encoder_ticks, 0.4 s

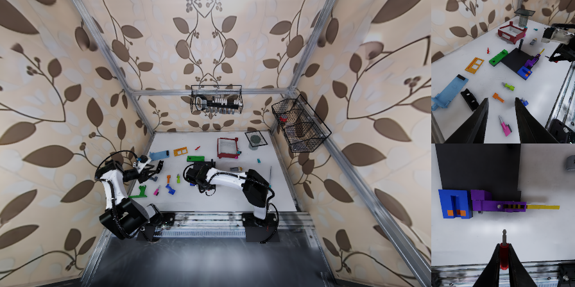R joints 66 106 81 -63 13 66, 175 -1 94, 23 -5 -97, -1 -100 5, 12. L joints 40 67 60 -81 56 87, 222 316 224, 56 -61 -57, -74 -67 -1, 41. Camera -140 -64 896, 64 2 -77, 1 -100 -2
2802,3250,2968,1333,2199,2798,12,2506,2805,2729,1125,2680,3043,41

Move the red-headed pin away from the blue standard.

2605,3031,2708,1432,2191,2688,0,2506,2805,2729,1125,2680,3043,42
